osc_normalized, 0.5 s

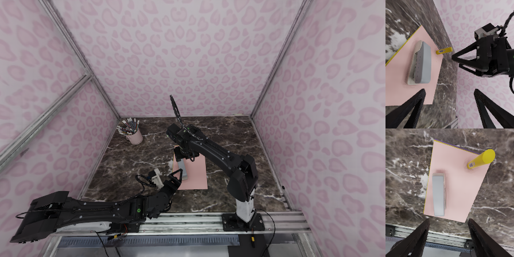R 283 -29 161, 15 3 -99, 26 -97 1, 66. L 183 16 156, 86 -44 -27, 10 -37 92, 86. Camera -47 -60 802, 64 0 -77, -1 -100 0

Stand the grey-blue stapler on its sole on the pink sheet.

[-0.009, -0.036, 0.062, 0.006, -0.049, -0.002, -0.50, 0.000, 0.000, 0.000, 0.000, 0.000, 0.000, -0.96]
